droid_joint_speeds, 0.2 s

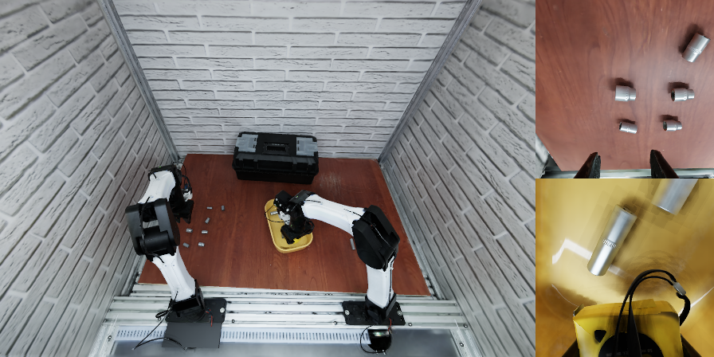R joints 44 114 85 -64 -2 11, 254 -48 55, -7 -1 -100, 54 -84 -3, 57. L joints 17 110 89 -78 -3 18, 303 406 98, -20 0 -98, -3 -100 0, 39. Camera -113 66 891, 63 0 -78, 1 -100 1

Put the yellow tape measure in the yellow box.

[0.00, 0.04, -0.15, 0.21, 0.00, 0.00, 0.50, 0.00, 0.00, 0.00, 0.00, 0.00, 0.00, 0.57]
